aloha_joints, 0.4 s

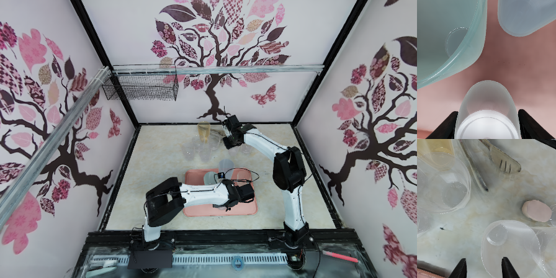R joints 29 122 105 -45 7 3, 469 -70 130, 47 12 -88, 39 -92 8, 36. L joints -73 110 76 -53 -22 -79, 175 -11 67, 38 9 -92, 15 -99 -3, 62. Camera -138 47 896, 64 0 -77, -1 -100 -1
[-1.269, 1.917, 1.325, -0.930, -0.381, -1.372, 0.69, 0.510, 2.125, 1.827, -0.777, 0.117, 0.047, 0.39]

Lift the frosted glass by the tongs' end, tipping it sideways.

[-1.266, 1.918, 1.337, -0.949, -0.375, -1.369, 0.89, 0.506, 2.175, 1.811, -0.681, 0.111, 0.044, 0.40]
